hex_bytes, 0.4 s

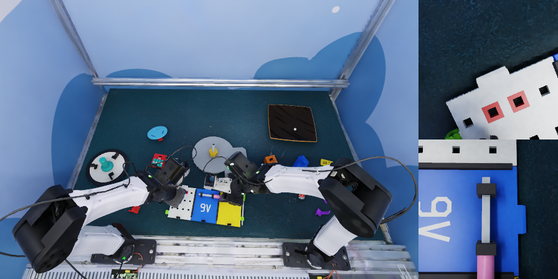R 44 817 315, -51 86 6, 12 0 99, 31. L -124 820 321, 17 94 29, 86 1 -51, 0. Camera 847, 0 82 57, 100 0 0

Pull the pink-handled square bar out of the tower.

8017FE803800800800AE57FC7FF803800800800FFF
